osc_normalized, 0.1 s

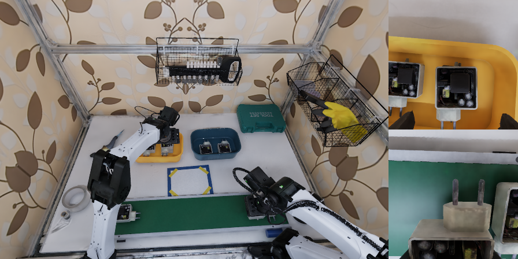R 144 -240 92, 17 0 -99, -1 -100 0, 59. L 488 97 116, 49 1 -87, 1 -100 0, 81. Camera -107 30 867, 65 -7 -76, -9 -100 2

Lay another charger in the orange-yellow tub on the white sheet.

[0.005, 0.001, -0.035, 0.003, -0.007, 0.001, 0.61, 0.034, -0.002, -0.067, -0.002, -0.007, 0.001, -0.78]
